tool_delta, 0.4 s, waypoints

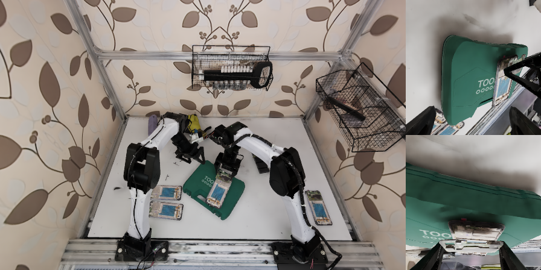R 93 808 430, -17 94 -30, 91 3 -41, 64. L -37 774 481, 49 83 -26, 74 -55 -38, 85. Camera 899, 0 77 63, 100 1 0

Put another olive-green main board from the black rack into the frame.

R493507505496496501494 L500500500500500500499
